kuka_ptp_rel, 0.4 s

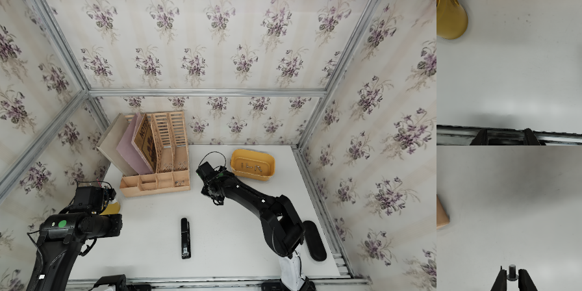R joints 39 117 92 -47 8 60, 367 -22 95, 35 9 -93, -32 -93 -21, 9. L joints 4 56 64 -79 0 0, 181 314 211, 33 3 -94, 7 -100 -1, 28. Camera -63 -26 883, 68 -3 -73, -2 -100 2

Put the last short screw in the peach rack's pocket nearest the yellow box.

R: PTP_REL {A1 3.65, A2 7.34, A3 10.70, A4 0.96, A5 1.30, A6 -7.10}
R: GRIP(4.6)
L: GRIP(27.6)
